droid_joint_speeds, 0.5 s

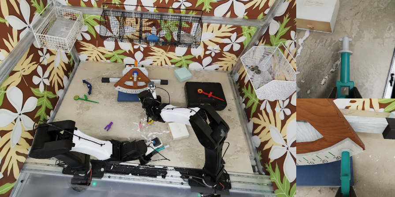R joints 49 112 69 3 39 24, 399 7 102, 86 5 -51, 9 -99 5, 9. L joints -79 82 24 19 -13 -9, 100 -32 49, 34 -71 -62, -90 -44 1, 21. Camera -158 2 876, 57 2 -82, 8 -100 3

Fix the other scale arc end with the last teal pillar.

[0.00, 0.00, 0.00, 0.00, 0.00, 0.00, 1.00, 0.25, -0.30, -0.06, -0.31, -0.14, -0.18, 1.00]
